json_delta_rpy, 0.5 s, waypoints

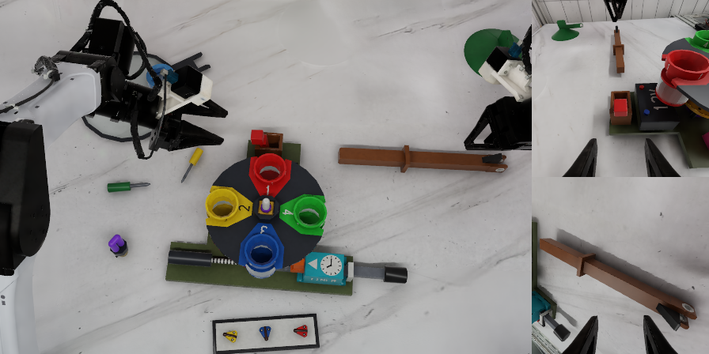R 387 -321 83, 5 47 -88, 25 -86 -44, 40. L 416 77 85, -9 -92 -39, -99 10 -2, 41. Camera -10 16 853, 41 -1 -91, -1 -100 1

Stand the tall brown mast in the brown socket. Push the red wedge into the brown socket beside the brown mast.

{"right": {"position": {"x": 0.6, "y": 4.4, "z": 2.9}, "rotation": {"roll": -4.1, "pitch": 9.2, "yaw": -25.6}}, "left": {"position": {"x": 0.2, "y": 0.2, "z": -0.2}, "rotation": {"roll": 0.0, "pitch": 0.1, "yaw": 0.0}}}
